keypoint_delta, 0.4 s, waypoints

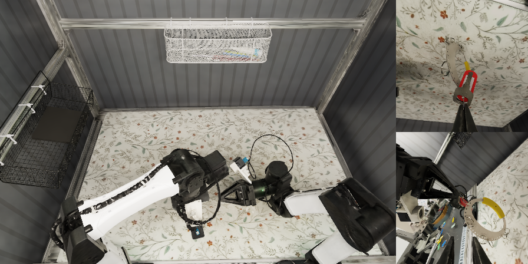R 72 710 310, -97 1 -23, -14 78 61, 23. L -35 682 289, -4 99 16, -97 0 -23, 2. Camera 884, -1 77 63, 100 1 0

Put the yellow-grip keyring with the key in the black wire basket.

R501499499500499499499506504 L501500499503500502494500500
